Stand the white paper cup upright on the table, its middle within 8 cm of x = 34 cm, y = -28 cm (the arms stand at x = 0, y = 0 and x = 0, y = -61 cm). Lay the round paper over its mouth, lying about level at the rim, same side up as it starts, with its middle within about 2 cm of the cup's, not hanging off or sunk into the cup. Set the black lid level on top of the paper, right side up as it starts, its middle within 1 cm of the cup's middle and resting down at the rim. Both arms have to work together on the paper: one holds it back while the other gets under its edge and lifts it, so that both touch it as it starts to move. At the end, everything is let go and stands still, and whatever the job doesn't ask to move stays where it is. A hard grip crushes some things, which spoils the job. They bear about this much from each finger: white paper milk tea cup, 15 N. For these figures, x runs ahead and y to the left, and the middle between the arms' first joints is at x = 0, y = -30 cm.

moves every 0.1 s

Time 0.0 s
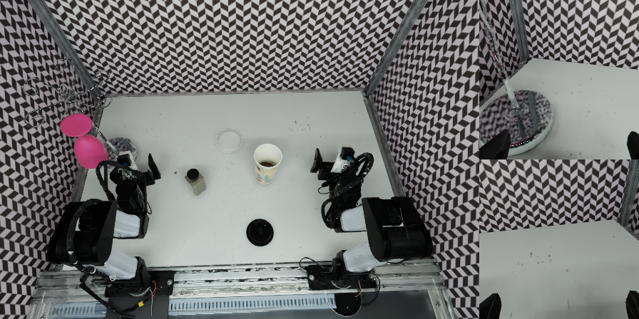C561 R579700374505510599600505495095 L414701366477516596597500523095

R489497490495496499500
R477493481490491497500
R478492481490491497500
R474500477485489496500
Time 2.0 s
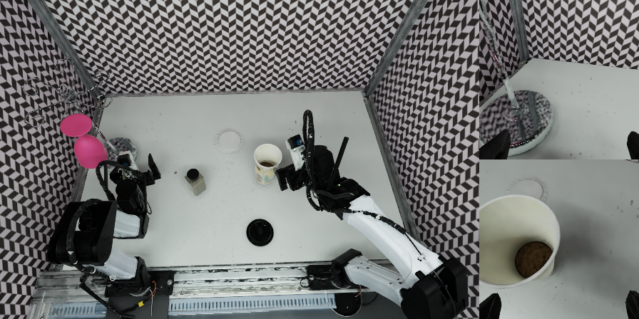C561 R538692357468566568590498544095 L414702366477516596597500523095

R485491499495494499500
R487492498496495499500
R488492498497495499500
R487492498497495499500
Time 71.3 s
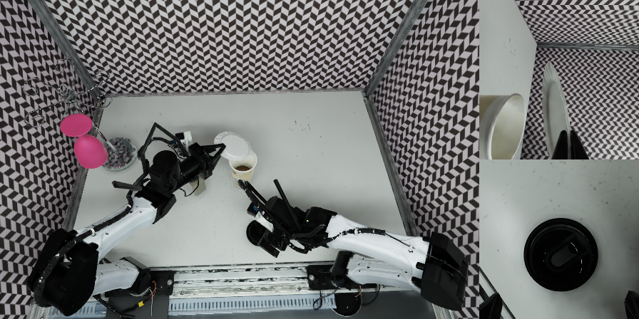C561 R521719312465592520550500587093 L487669359577507564505400504003

L513501495502504499498
L512503495502503500498
L511504496501503500498
L511504495501503500498
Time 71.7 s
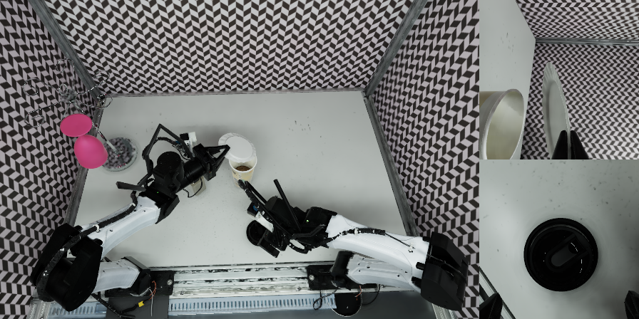C561 R521719312465592520550500587093 L489670358578506562505400504003

L510505495501503500498
L510505495501503500498
L507504495
L505503496
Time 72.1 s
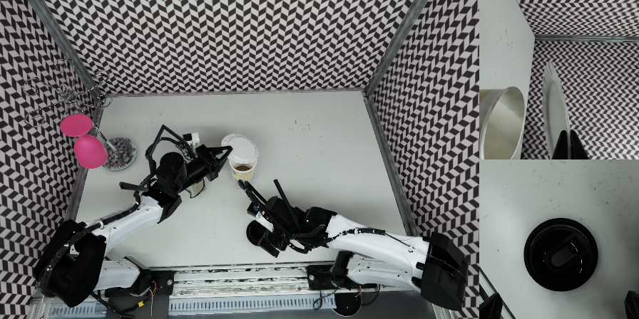C561 R521719312465592520550500587093 L491670358579506561505400503003

L504503496
L504503496
L503504496
L504504496
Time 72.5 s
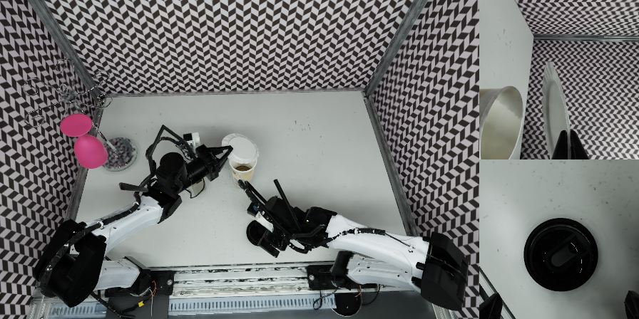C561 R521719312465592520550500587093 L491670358579505561504400502003

L503504497
L502505498
L500504499
L499503499
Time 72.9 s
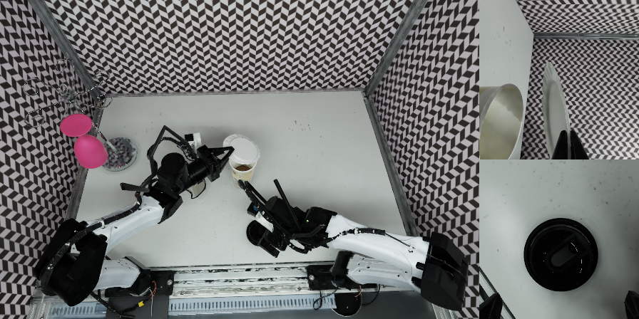C561 R521719312465592520550500587093 L492670358580505560505400502003

L499503499
L499503499
L499502499
hold
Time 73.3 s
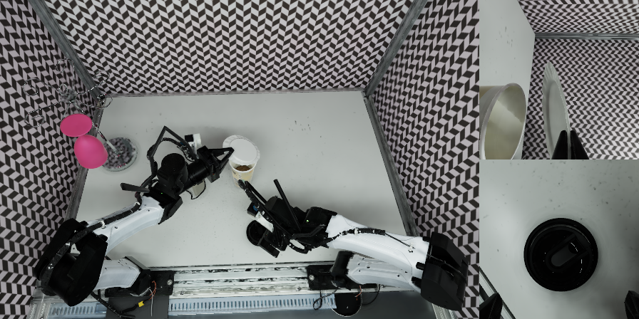C561 R521719312465592520550500587093 L492671357580506560505400503003

hold
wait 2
R496510501 L498506498501500498498
R493517502 L497512496503500497498
R492518503 L498513497502500496498
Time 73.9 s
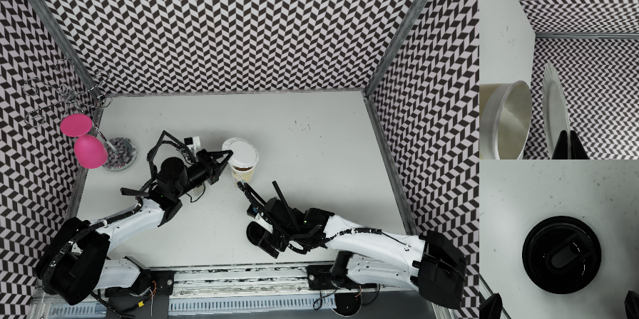C561 R521722311467592519549500587093 L492674356580505560505400502003

R490516505 L499509499502500496498
R488511506 L500501500503500496498
R488511506 L499499500503500496498
R490510505 L499501501502500497498
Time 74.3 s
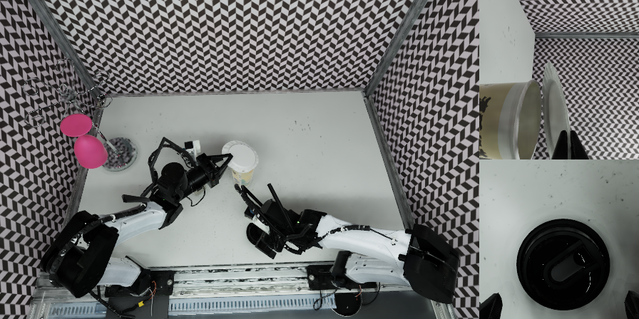C561 R519727312467592519549500587093 L491677355580502560503400499003

R490509505 L500503501
R491508505 L501504501
R491508504 L501505500
R492509504 L500506500
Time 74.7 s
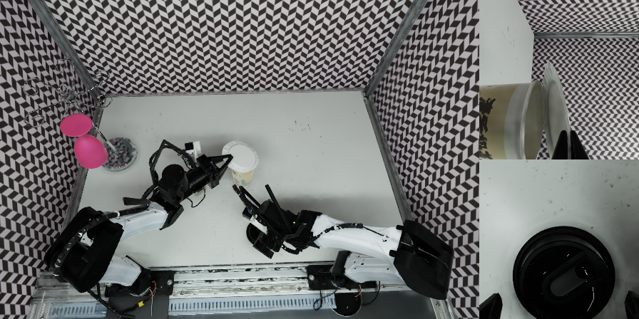C561 R518729313466592519549500587093 L491678356580501560502400498003

R493507503 L500505501
R495504503 L500502501
R496502503
R496501502
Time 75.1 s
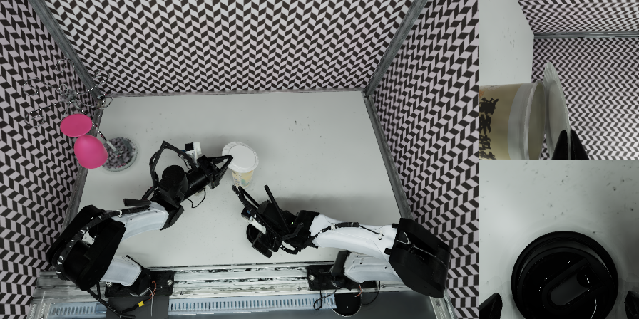C561 R517730313465592520549500587093 L491679355580500560502400498003

R497501502
R498502501
R498502501 L500502500
hold
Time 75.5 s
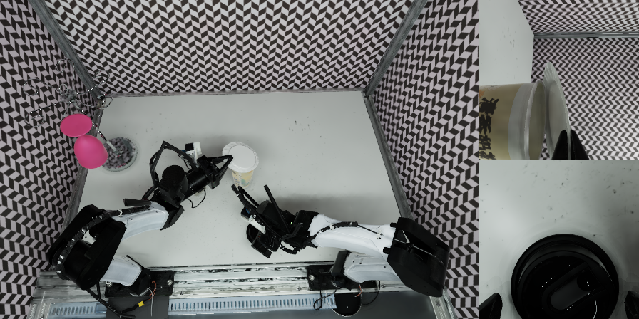C561 R516730314465592520550500587093 L491679356580500560502400498003

hold
hold
hold
hold
R501500500500499499495 L500501500500500500514
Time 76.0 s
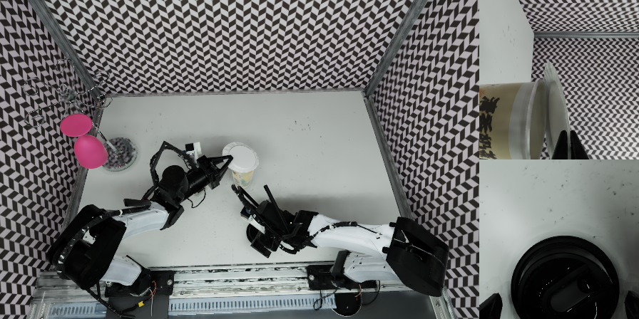C561 R516731314465591520550500587092 L491679355580500560501400499004

R501500500500499499495 L500501500500500500512
R501500500500499499494 L500500500500500500508
R500500500500499499494
R500500500500499499494
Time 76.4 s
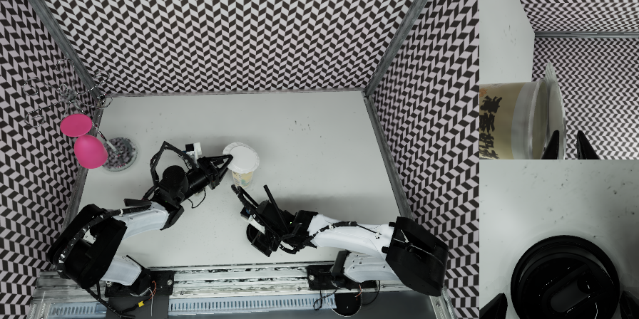C561 R516731314465592520550500587085 L491680355580501560501400499014

R500499500500499500494
R500498500501499500494
R500498500500499500494
R500499500500500500494
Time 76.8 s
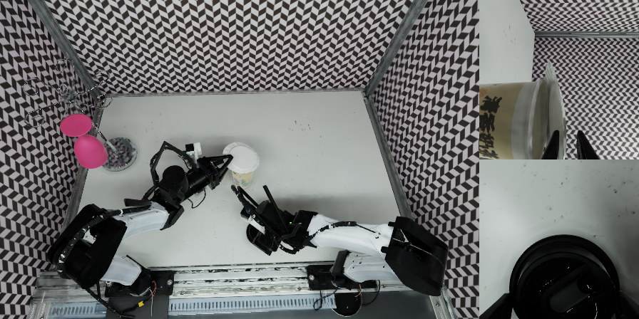C561 R516731314466592520549500587075 L491680355580501560501400499014

R500499500500500500494
R500498500500500500494
R500498500500500500494
R499498500500500500495
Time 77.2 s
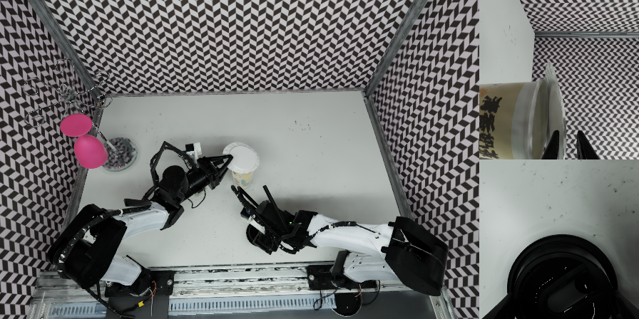C561 R517731314466592520549500587070 L491680355580501560501400499014

R499498500500500501495
hold
R499498500501500501507 L496501497
R499498501 L492503494
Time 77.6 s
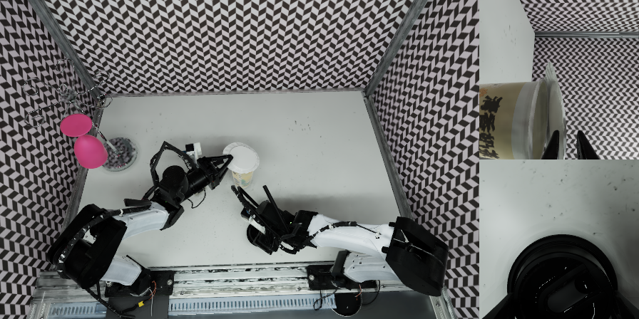C561 R517731313466592520549500587070 L491680355580501560501400500014

R498499501 L488504491
R498499501 L486502491
L484498491
L484498490
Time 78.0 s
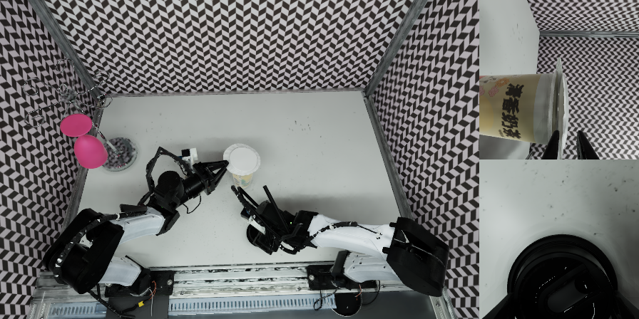C561 R517731313466592520549500587070 L488683352580502559502400501014

R499485502 L484498490
R499470503 L486498491
R500458503 L487497492
R503454506499502499500 L483496491501499499500
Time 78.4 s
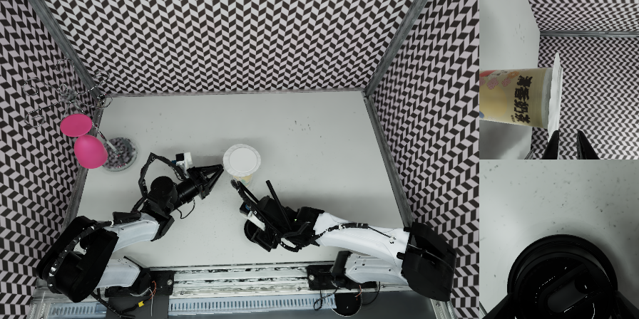C561 R514720315462590522549500587070 L484684349580502560502400500014

R511459507498504496500 L479495491501497500500
R515465507497505494500 L476495490500496500500
R518466508496505494500 L476499497497493502500
R518464509497505495500 L475505504494490504500
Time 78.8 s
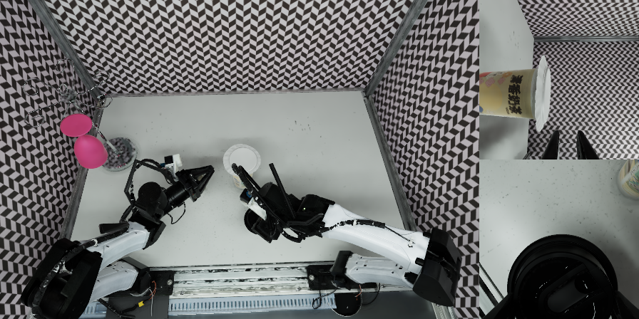C561 R515706319463590524553500585070 L477679346578498563500400497014

R517463510497505496500 L475508509491487505500
R515462509497505496500 L473510512490484506500
R515463509497505496500 L471510514490483506500
R513465509496505496500 L470508516491482506500
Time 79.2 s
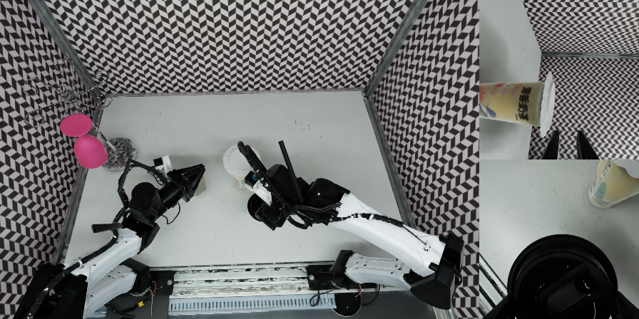C561 R517691324463589527558499581070 L469679347569504572503400503014

R510472515496506495500 L468505518491481506500
R506477521495506495500 L467501518492480506500
R504485520495505495500 L471499516493482505500
R499491525496506496500 L471500515493482505500
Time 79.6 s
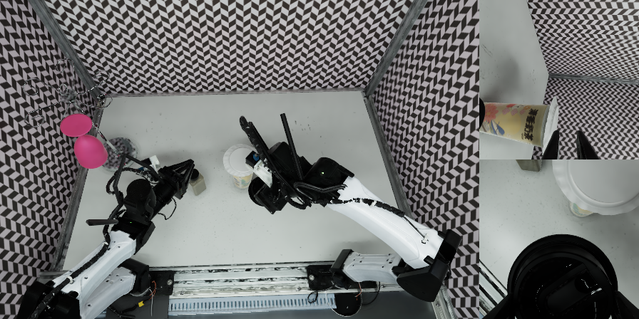C561 R518681331467590529564499577070 L462679351556511582506401510014

R495496529496506496500 L470501514493482505500
R491498533496506497500 L469500514493482505500
R494501525497505498500 L476499510495486504500
R495502521497504498500 L479499509495488504500
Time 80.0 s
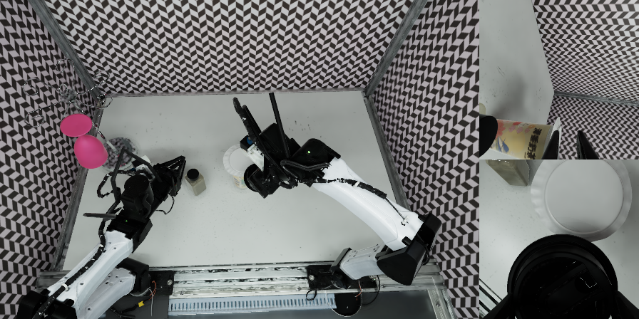C561 R514680340470591529568499573070 L455679354544518588508402516014

R496501518498504499500 L481499508496489503500
R494499521498504499500 L481497508496489503500
R496502519498504499500 L483495507498490502500
R497503516498504499500 L485494506498491502500
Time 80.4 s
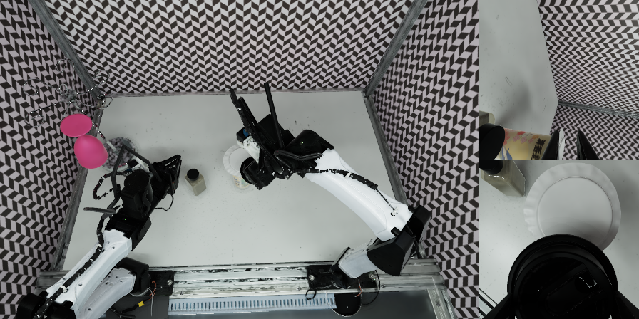C561 R512679345471591530570499572070 L452679355538522590509402520014

R499503513498504499500 L486495505499492501500
R499503512498504499500 L487494505499493501500
R499503512498504499500 L487494505499493501500
R500504512497504499500 L488493505499494501500
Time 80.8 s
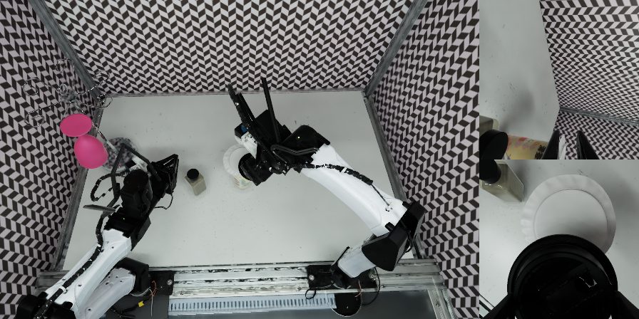C561 R511678347471591531570499571070 L450680356534524591509403522014

R500504512497504499500 L489493505499494501500
R501505509497504499500 L491493504500495501500
R502505506497503499500 L492494503500496501500
R502506504497503499500 L493494503500496500500
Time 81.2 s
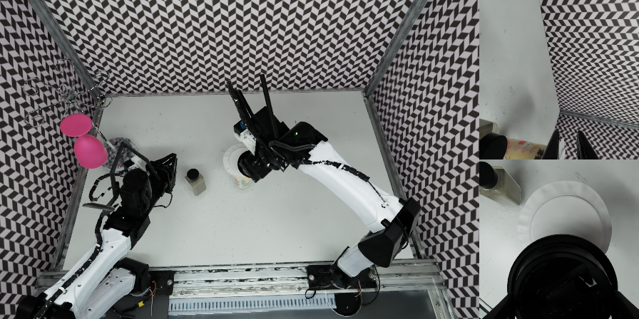C561 R510678349471591531571499570070 L448679356532524592509403523014

R502505504498503499500 L494494503500497500500
R502505504498503499500 L494494503500497500500
R502505504498503499500 L495495502
R502505504498502499500 L497498501
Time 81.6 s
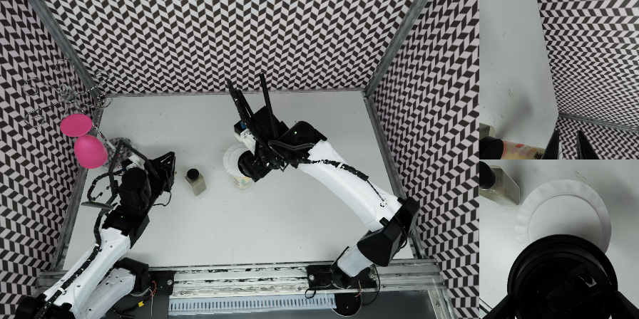C561 R510678350472591530572499569070 L447678357530524592509403523014

R501503502
hold
hold
hold
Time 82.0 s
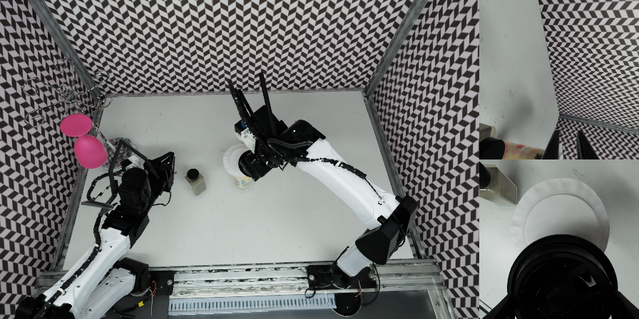C561 R511679350473592530573499568070 L447678357529525592509403523014

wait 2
R493505509
R488508515
R484511520
R488509515
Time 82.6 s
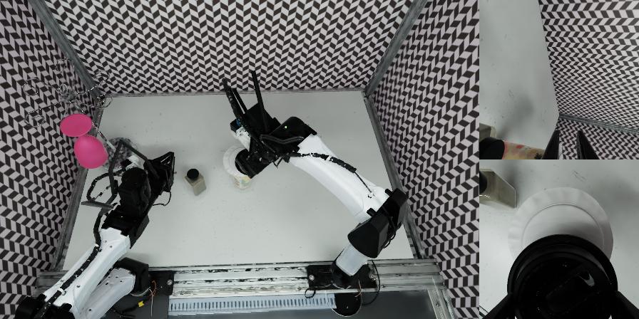C561 R508682354475593528573499568070 L447678357529525592509403523014

R490506514
R491503512
R490503514
R490505513
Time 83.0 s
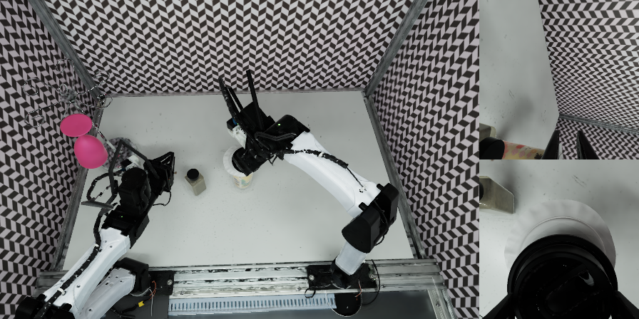C561 R506684356475592528573499568070 L447678357529525592509403523014

R492505511
R495505508
R496506506
R497508505
